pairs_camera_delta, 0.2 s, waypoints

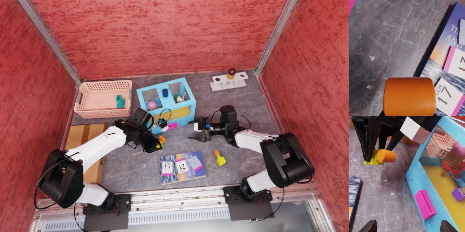R 75 66 852, -94 7 33, 0 -98 21, 60. L -75 137 855, 51 40 76, 58 50 -65, 28. Camera 887, -2 -53 -85

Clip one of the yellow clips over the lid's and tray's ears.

R: position x=-23 y=+5 z=-12 rotation rx=+24.2 ry=-7.8 rz=-6.9 grip=+1 | L: position x=+9 y=-16 z=-6 rotation rx=+4.0 ry=+3.2 rz=+0.3 grip=-11
